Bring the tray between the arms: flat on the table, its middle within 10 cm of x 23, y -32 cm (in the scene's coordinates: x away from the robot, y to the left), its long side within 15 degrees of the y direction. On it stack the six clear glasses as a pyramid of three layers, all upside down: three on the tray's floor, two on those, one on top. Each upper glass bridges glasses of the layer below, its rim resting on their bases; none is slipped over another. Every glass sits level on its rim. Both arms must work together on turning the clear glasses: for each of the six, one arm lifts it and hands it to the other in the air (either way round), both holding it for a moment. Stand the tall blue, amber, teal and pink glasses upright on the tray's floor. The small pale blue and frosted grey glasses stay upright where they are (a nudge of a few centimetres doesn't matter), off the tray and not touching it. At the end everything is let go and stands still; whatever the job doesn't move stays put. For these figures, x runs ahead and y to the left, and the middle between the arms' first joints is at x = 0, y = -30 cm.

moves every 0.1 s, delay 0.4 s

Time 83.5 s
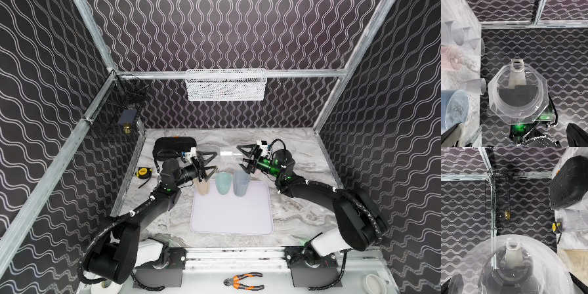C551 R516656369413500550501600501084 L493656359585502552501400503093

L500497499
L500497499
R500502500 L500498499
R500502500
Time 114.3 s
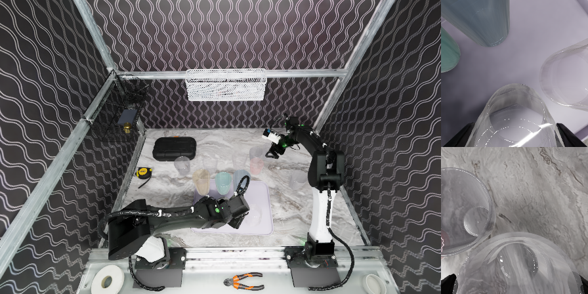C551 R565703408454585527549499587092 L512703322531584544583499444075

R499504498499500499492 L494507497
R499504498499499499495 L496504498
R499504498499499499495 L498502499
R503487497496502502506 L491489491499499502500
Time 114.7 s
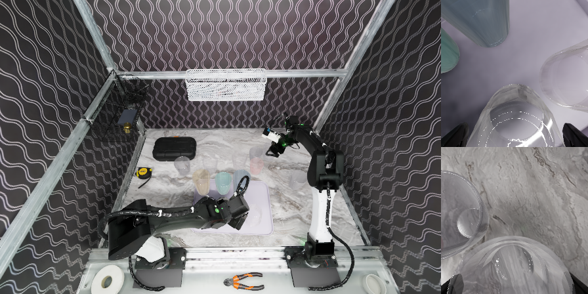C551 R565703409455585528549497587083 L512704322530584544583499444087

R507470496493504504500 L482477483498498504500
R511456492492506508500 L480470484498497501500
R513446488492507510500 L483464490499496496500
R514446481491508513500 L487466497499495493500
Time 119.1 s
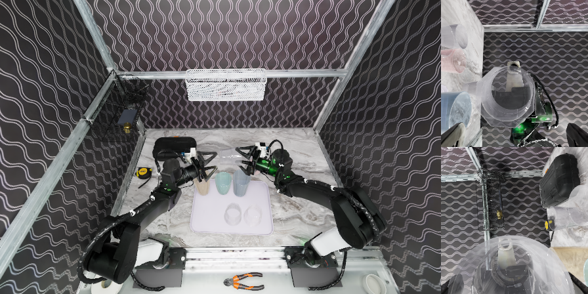C551 R515660369413506549505600496083 L492658360584503554501400504093

R502489499504500502500 L500496499
R501499501 L500496499
R501504502 L500497500
R500506501 L500497500
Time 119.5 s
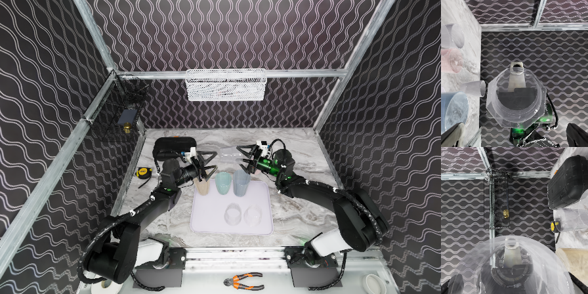C551 R516655368413500550502600502083 L493656360585502553500400503093

R500506501 L500497500
R499506500 L500497500
R500505501 L500498500
R499505501
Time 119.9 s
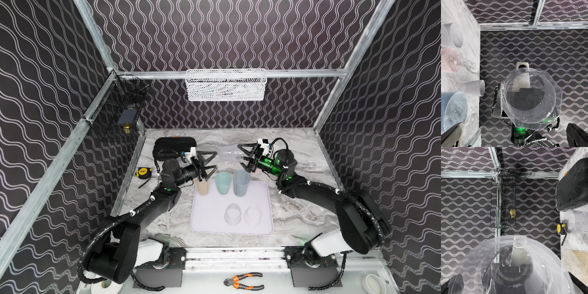C551 R516652368413497550500600505083 L493656359585501553500400502093

R499505501
R499504501
R499503500
hold
hold
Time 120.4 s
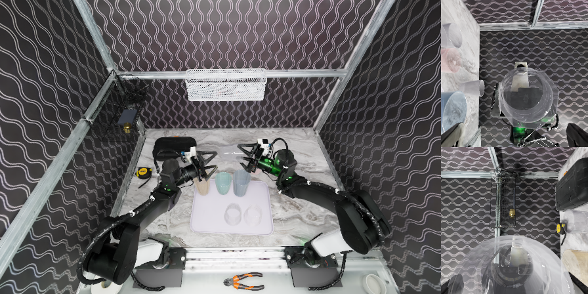C551 R516653368413497550500600505083 L493656359585501553500400502093

L499495502
L498490503
L500490503
L502492502
L511497506
L518500510
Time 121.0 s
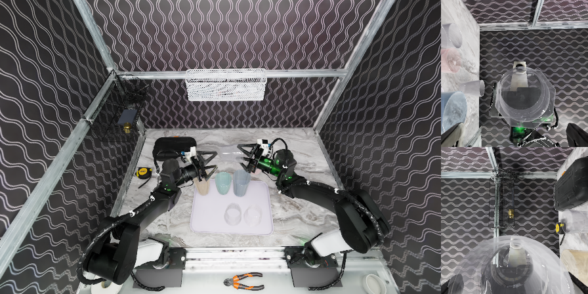C551 R516653368413498550500600504083 L493656359585501553500400502093

L520500512
L518502513
L514502512
L513500512
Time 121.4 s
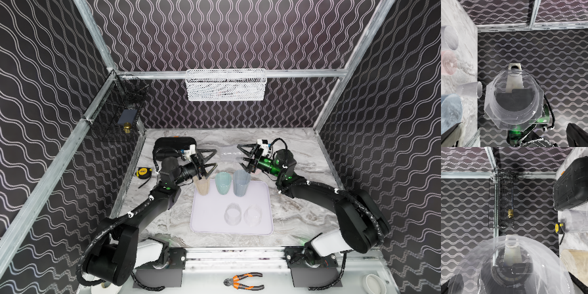C551 R516653368413498550500600504083 L493653360585500553500400500093

L512499511
L510499509
L509499509
L509499508
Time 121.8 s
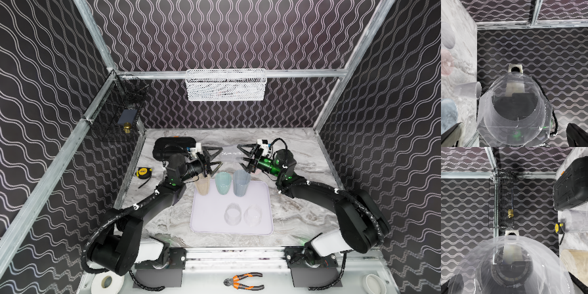C551 R516654368413498550500600504083 L499653363586501552501400502093

L510499509
L508499507
L506499506
L504500505
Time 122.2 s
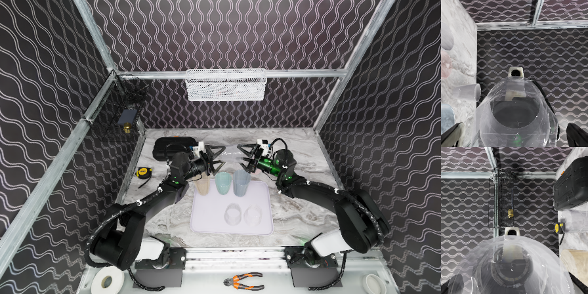C551 R516654368413498550500600504083 L501653364585502552501400502093

L504500504501500499495
L504500504500500499495
L504500503500500499492
L503499502500500499492
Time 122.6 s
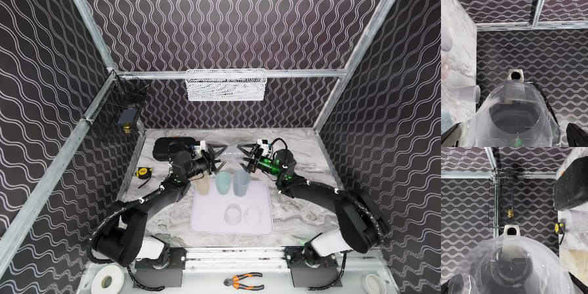C551 R516654368413498550500600504083 L503653365585502552501400502093

L501498502500500499492
L500499502500500499492
L500500501499500500492
L500501500499500500492
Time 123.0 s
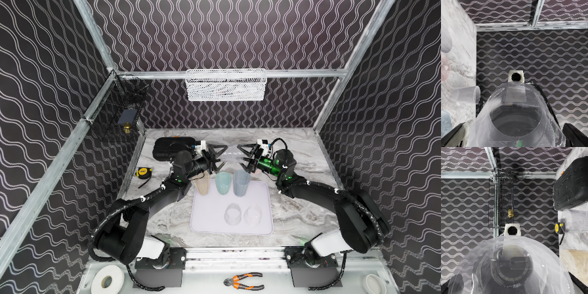C551 R516654368413498550500600504083 L503653366585501552501400502085

L499500500499500500492
L499499500500500500492
L499499500500500500495
L500499499500500500495
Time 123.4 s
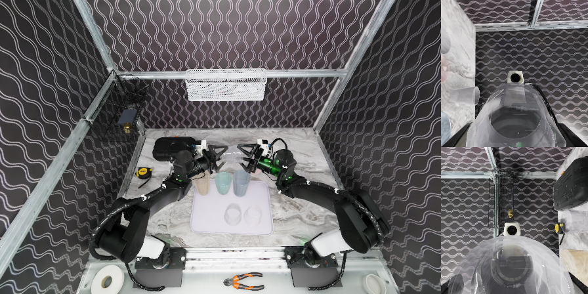C551 R516653368413498550500600504083 L504653367585501552500400501073

L500499499500500500506
hold
hold
hold
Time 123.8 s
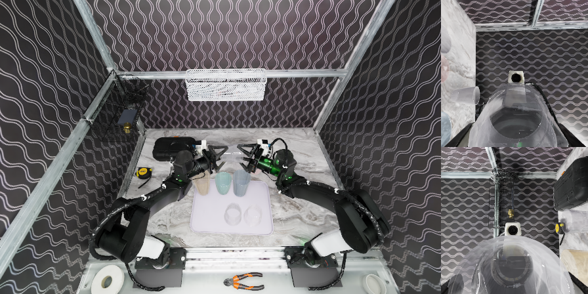C551 R516653368413498550500600504083 L504653367585501552500400501071

R500500500500500500514
R500500500500500500511
R500500500500500500507
L500498500
L500497500
L500497500
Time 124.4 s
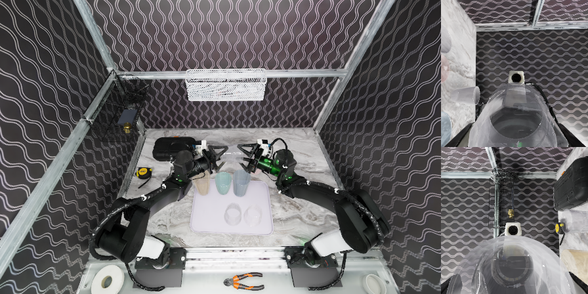C551 R516653368413498550500600504089 L504654367585501552500400502071

R512502491499499499500 L494498496
R524503482499497499500 L488498491501501500500
R525502481499497499500 L488499490
R524502481501495497500 L485504486501501503500
R520508483503492494500 L484509482502501507500
R518513484506488490500 L484518474501502514500
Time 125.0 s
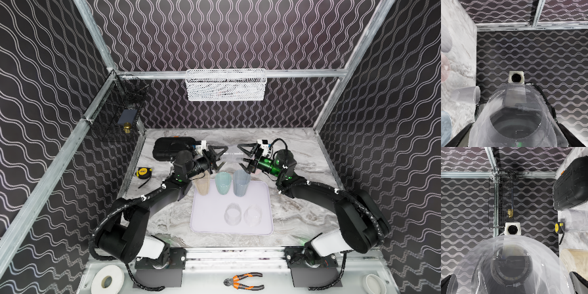C551 R517654367413499549501600504093 L504653366585502552501400502071

R515512486509486488500 L485525471502502519500
R510511489512484485500 L486530469502501524500
R506510492515482484500 L487537468502500527500
R503507498518481484500 L486543469501499530500
